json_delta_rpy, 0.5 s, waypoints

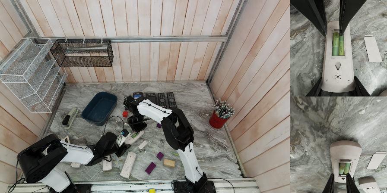R 301 -12 50, -10 17 -98, -75 -66 -3, 21. L 243 42 15, 51 -58 -64, -75 -66 0, 48. Camera -138 -68 891, 64 -1 -77, -2 -100 -1

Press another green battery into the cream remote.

{"right": {"position": {"x": 2.2, "y": 1.3, "z": -13.8}, "rotation": {"roll": -1.6, "pitch": 1.5, "yaw": 0.0}, "grip": 0.23}, "left": {"grip": 0.44}}
